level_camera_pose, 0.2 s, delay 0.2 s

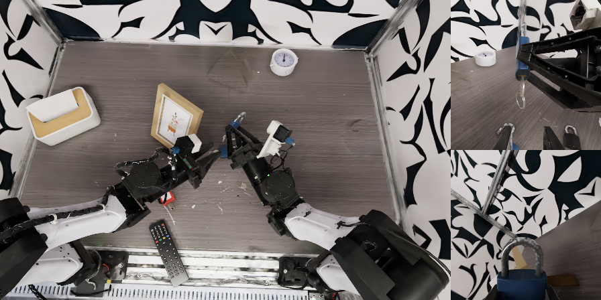R 31 580 259, -47 -7 88, 51 79 34, 37. L -24 617 218, 80 13 58, 60 -12 -79, 29. Camera 777, 1 94 34, 100 -1 0
R508645315453493588551579534037 L494654304580513558560488421029

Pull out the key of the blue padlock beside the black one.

R510649315457498590552581527000 L493651304580508560561486422030
